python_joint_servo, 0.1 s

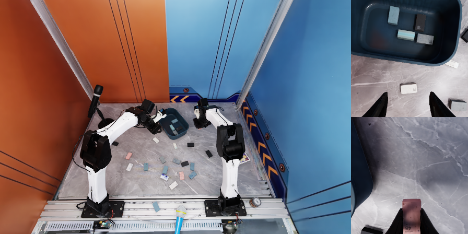R joints 9 122 97 -48 -3 -7, 474 -222 65, 30 9 -95, 28 -96 0, 22. L joints -27 117 99 -48 12 20, 420 54 119, 27 -36 -89, -77 -64 3, 57. Camera -126 -61 874, 64 0 -76, -1 -100 -1
right.servo_j([0.163, 2.128, 1.700, -0.837, -0.048, -0.125])
right.gripper.move(0.022)
left.servo_j([-0.468, 2.038, 1.734, -0.843, 0.212, 0.356])
left.gripper.move(0.057)

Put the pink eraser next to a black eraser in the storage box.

right.servo_j([0.256, 2.190, 2.085, -1.147, -0.064, -0.148])
right.gripper.move(0.011)
left.servo_j([-0.478, 2.019, 1.538, -0.761, 0.119, 0.287])
left.gripper.move(0.058)
